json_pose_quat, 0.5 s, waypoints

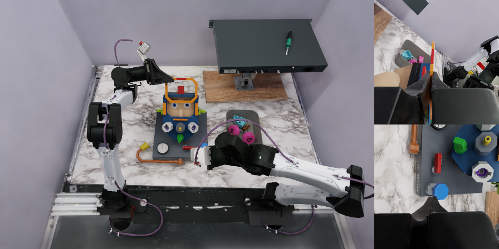R 151 -37 178, 33 68 -65, 87 5 49, 0. L 431 104 289, 9 -99 12, -71 2 71, 5. Camera -164 42 956, 49 -1 -87, -1 -100 1
{"right": {"position": [0.151, -0.037, 0.178], "rotation": [0.088, -0.557, -0.719, -0.406], "gripper": 0.000}, "left": {"position": [0.431, 0.104, 0.289], "rotation": [0.679, 0.625, -0.222, 0.315], "gripper": 0.005}}

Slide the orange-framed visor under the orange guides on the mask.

{"right": {"position": [0.150, -0.039, 0.177], "rotation": [0.089, -0.557, -0.721, -0.402]}, "left": {"position": [0.431, 0.107, 0.277], "rotation": [0.678, 0.624, -0.228, 0.314], "gripper": 0.000}}
